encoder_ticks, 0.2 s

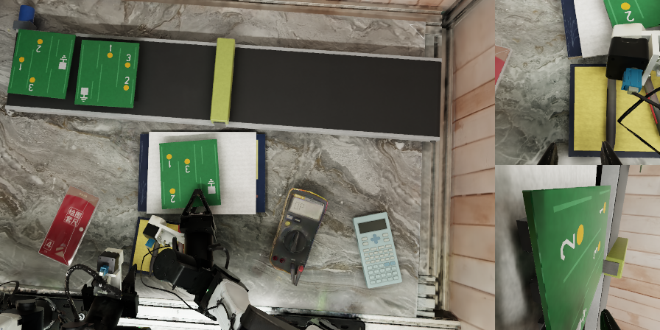R joints 65 108 35 36 52 -60, 276 -24 54, 91 12 -39, 38 6 92, 31. L joints -87 73 40 -51 -40 -80, 119 111 95, 64 -4 -77, -7 -100 -1, 32. Camera 252 -144 981, 11 2 -99, 7 -100 -1
2790,3275,2445,2454,2636,1365,31,1062,2877,2499,1467,1595,1132,32

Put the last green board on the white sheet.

2817,3265,2427,2426,2649,1392,32,1062,2877,2499,1467,1595,1132,34
